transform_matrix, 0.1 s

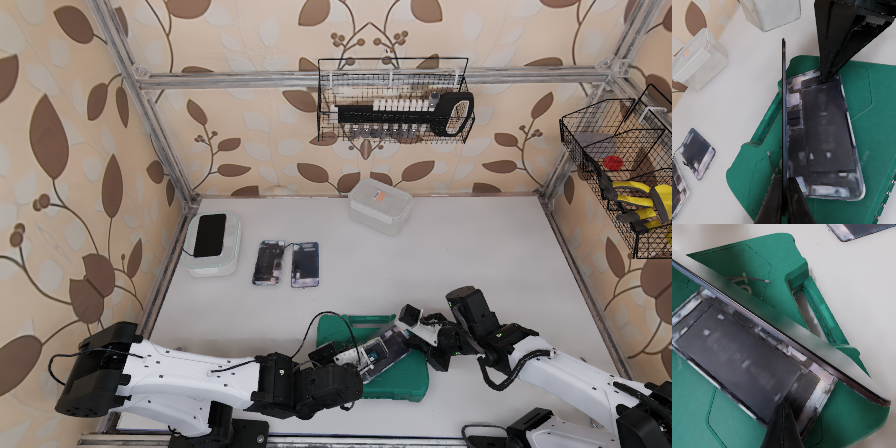R 192 -91 76, 22 68 -70, 95 -30 0, 0. L 141 33 130, 70 -41 -58, -71 -53 -47, 2. Camera -176 18 893, 66 7 -75, 7 -100 -4
right matrix: 0.212 0.953 0.217 0.192 0.663 -0.303 0.684 -0.091 0.718 -0.001 -0.696 0.076; gripper: 0.000
left matrix: 0.116 -0.707 0.698 0.141 -0.739 -0.531 -0.415 0.033 0.664 -0.467 -0.584 0.130; gripper: 0.002

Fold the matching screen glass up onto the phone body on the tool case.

right matrix: 0.225 0.951 0.210 0.190 0.674 -0.308 0.672 -0.093 0.704 -0.009 -0.710 0.073
left matrix: 0.003 -0.551 0.834 0.137 -0.771 -0.533 -0.349 0.017 0.637 -0.642 -0.427 0.147; gripper: 0.000
